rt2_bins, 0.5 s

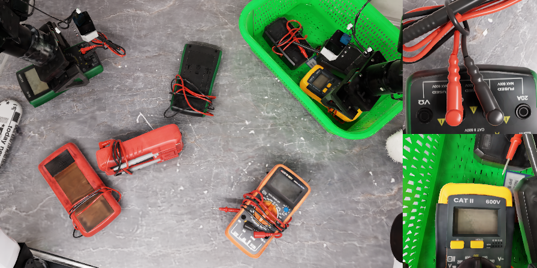R 521 -201 77, 18 41 -90, 90 -44 -2, 83. L 435 361 59, 24 -31 -92, -72 -69 5, 83. Camera 153 3 750, 28 7 -96, 25 -97 0

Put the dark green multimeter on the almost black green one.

0 128 128 128 128 128 128 14 142 84 129 131 131 164 34
